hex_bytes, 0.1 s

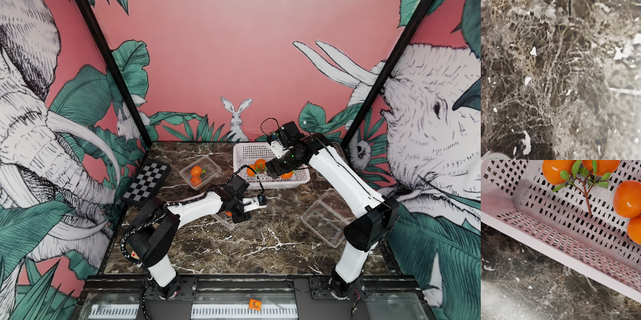R 154 635 487, -21 91 35, 87 0 50, 81. L 43 806 380, 48 87 13, 17 6 -98, 39. Camera 882, 1 77 64, 100 -1 0

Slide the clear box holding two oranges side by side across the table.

8008008008008008002737A07E97AA7C37F284392B
